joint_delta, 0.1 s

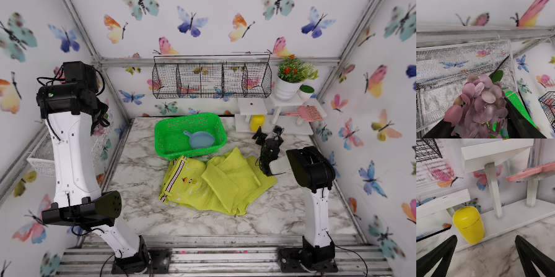R joints 12 133 63 67 28 15, 561 -267 101, 96 -28 -4, -28 -93 -25, 95. L joints 11 104 140 -89 -27 -57, 357 450 399, 44 56 -71, 90 -33 30, 61. Camera -51 60 798, 63 0 -77, -1 -100 0

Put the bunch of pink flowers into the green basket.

R514449514442622609495 L466477550517434490497
